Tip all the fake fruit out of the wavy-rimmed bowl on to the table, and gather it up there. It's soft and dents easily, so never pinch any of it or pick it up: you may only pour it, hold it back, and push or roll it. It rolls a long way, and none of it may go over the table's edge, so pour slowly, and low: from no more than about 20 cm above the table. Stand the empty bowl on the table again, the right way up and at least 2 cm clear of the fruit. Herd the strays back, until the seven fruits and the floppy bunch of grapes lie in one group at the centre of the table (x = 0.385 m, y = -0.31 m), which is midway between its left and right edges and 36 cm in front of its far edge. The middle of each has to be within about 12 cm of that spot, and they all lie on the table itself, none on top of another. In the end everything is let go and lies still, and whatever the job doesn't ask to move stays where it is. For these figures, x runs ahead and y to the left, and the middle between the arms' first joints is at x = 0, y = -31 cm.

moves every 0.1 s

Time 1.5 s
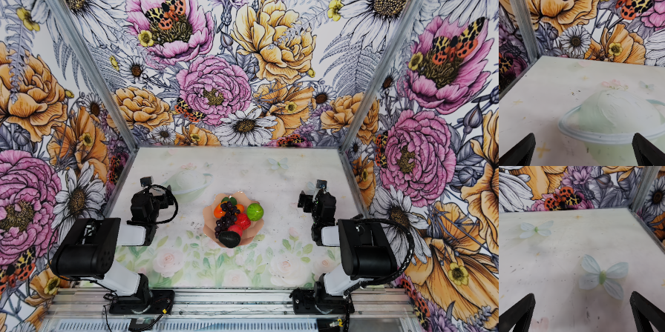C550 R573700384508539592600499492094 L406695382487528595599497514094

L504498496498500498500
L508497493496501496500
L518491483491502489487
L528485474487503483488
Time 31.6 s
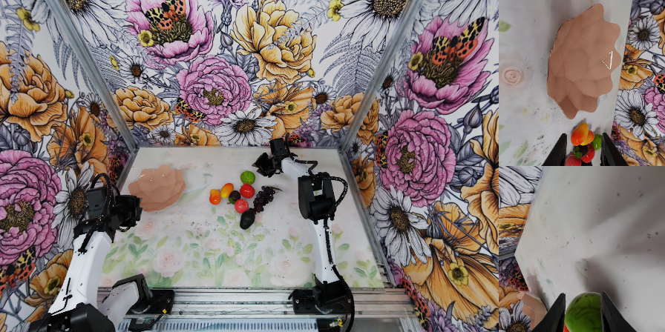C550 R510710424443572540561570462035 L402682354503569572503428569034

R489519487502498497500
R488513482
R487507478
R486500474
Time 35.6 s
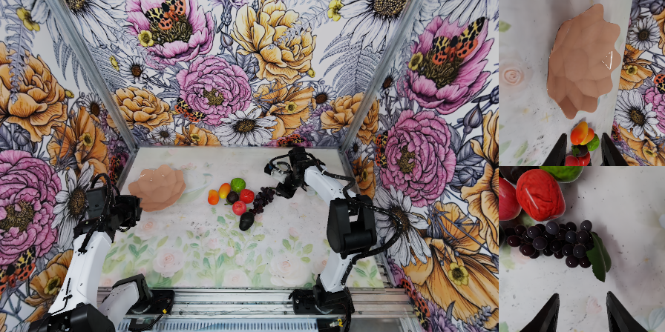C550 R535697383469592525549493587047 L402682354503569572503428569035

R501502497
hold
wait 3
R498500497499500498500 L504501503499501501500
R497500493497499496500 L508502506498502502500
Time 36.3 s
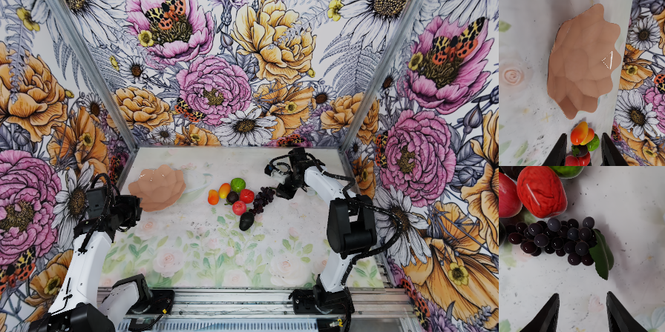C550 R535698382471593524549493587047 L402683354503570572503428569035

R494500488494498493500 L519504516495506504500
R492499485493498490500 L527506524492509507500
R490498486493498490500 L536509533489512511500
R492499488493499491500 L540511538487513513500
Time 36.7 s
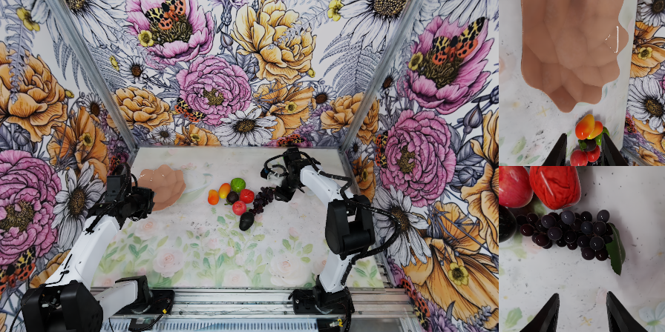C550 R533697377478596518546494589047 L413684363510576565517435574035

R497502493494500493500 L542514539485514515500
R499504497496501496500 L541516538483514516500
R499505500497501497500 L541520534482515517500
R498505502497500498500 L541522531481516518500
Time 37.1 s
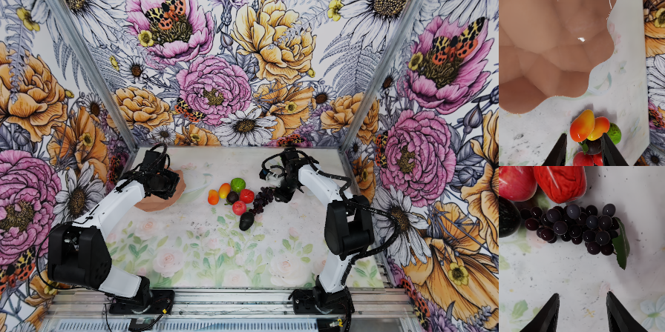C550 R534696375481597515546495589047 L430687380511585552538448576035

R497505502 L540525528480517518500
R496505503 L539527525479517519500
R496504502 L533527518480516518500
R497502501 L528526511481515517500
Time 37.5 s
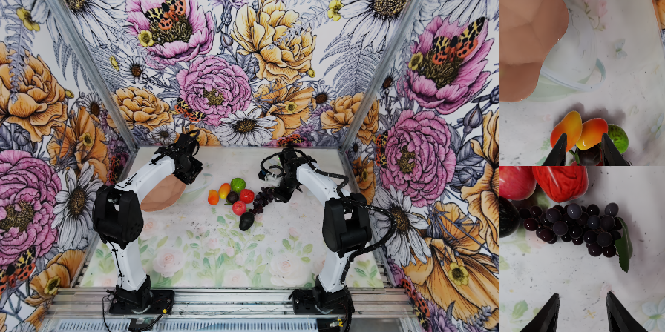C550 R533698376483598513546496589047 L446692396509592539557464574035

L516521499483511515500
L506517493485508513500
L497514484488505511500
L493511482490503509500
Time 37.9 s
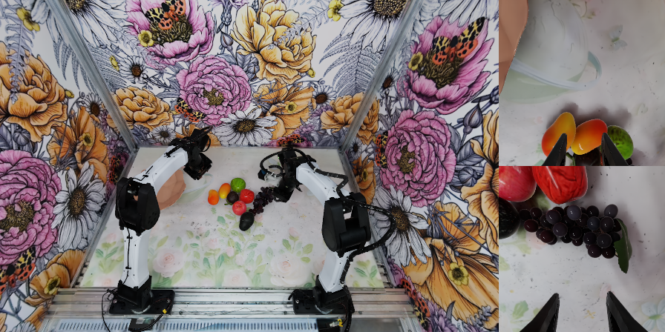C550 R533697376483598513546496589047 L451694400506595531564473572035

L492511482492502508500
L494510484493502507500
L494509486494502507500
L495509487494502506500
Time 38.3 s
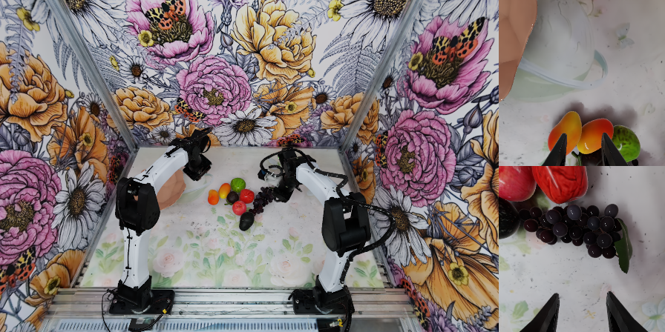C550 R533698376483598513546496589047 L450695398503596529566476572035

L496508489495501505500
L497507492496501504500
L497506495497500503500
L498505497
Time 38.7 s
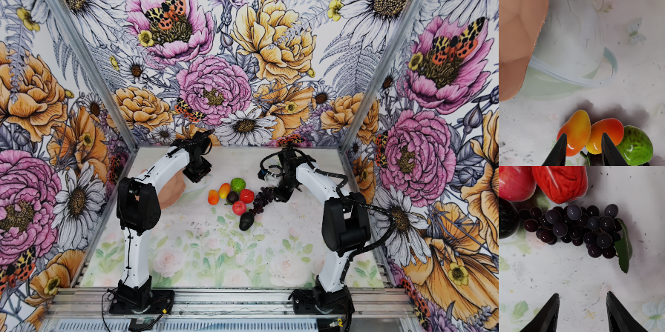C550 R533698376483598513546496589047 L449696396500597525567482572035

L499502499
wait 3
R499504500 L501503500
R499508501 L502507500
R497519502 L504518499
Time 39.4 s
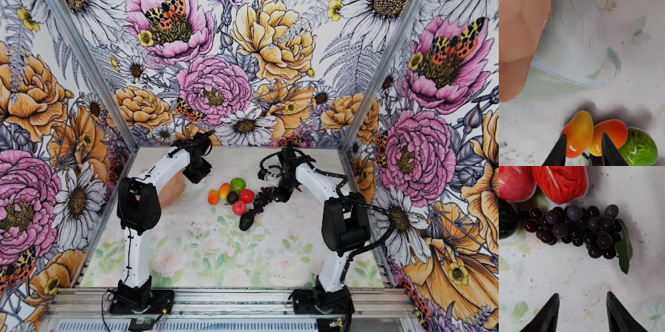C550 R533698376483598513546496589047 L449697395499597524568483572035

R496529502 L506528498
R496540501 L506535499
R496544501 L507536502503499498500
R496538504 L507530504504499498500
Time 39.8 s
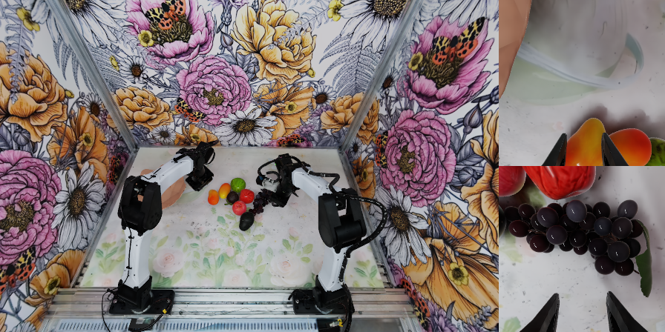C550 R532709376483598511545498589047 L450708392498598521569486571035

R495531506 L508526505504498498500
R491522507503501501500 L511518503504498498500
R488517507503501501500 L512513499504498498500
R485513507 L515509493503498498500
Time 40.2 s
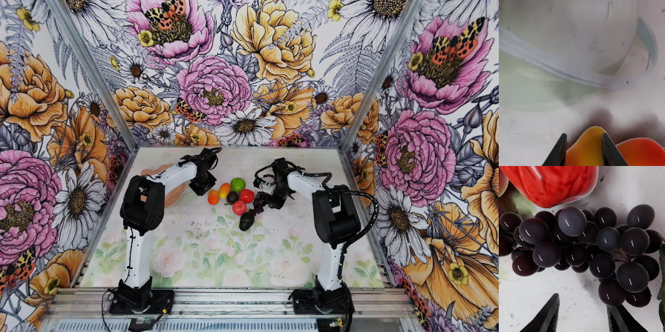C550 R529715378483598513545496589047 L453715391499597523569484571035

R483510507 L517505490502498498500
R481507508 L518499489503498498500
R480502512 L518495488503498498500
R484498511 L514492490503497498500
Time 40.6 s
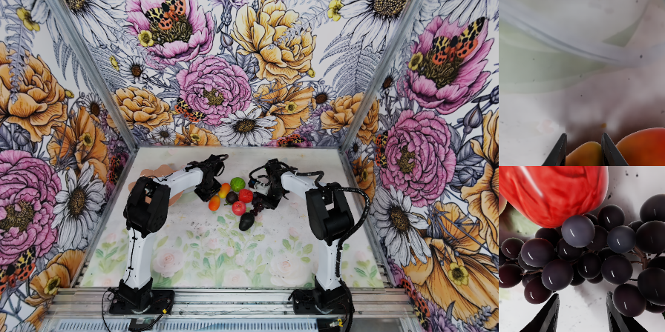C550 R524717379483598512545496589047 L458719386498598521570486570035

R487498509 L512487492504497498500
R494493504 L506481498505496497500
R499488501 L502478501505497497500
R504475499 L498467506504497497500
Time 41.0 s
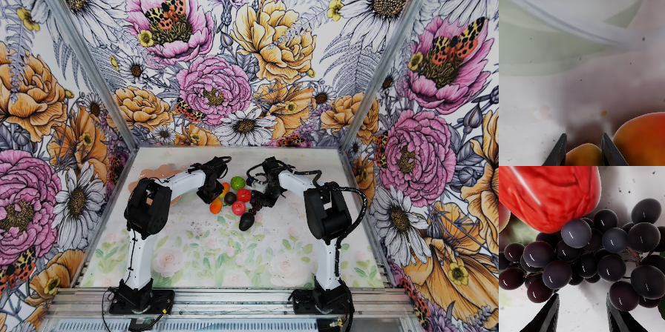C550 R522716380483598513546496589047 L461718385498598522570486570035

R508462497 L495459508504497498500
R513446497 L494442510504497498500
R517433496 L492430509504498498500
R525435496 L490426507503498498500
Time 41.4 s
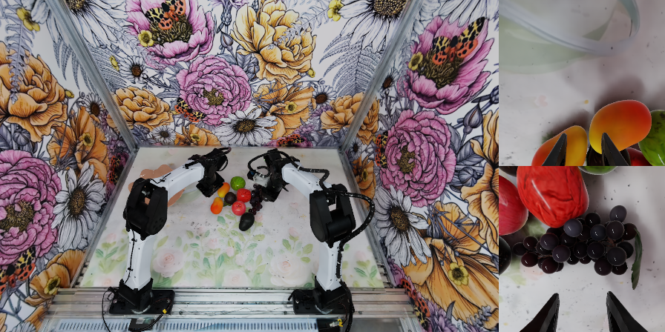C550 R524702382483598514547495588047 L461706388499597524569483570035

R530443493 L488429502502498498500
R528463489 L489445497
R522476488497497500500 L490460493
R512485489498497501500 L491474492
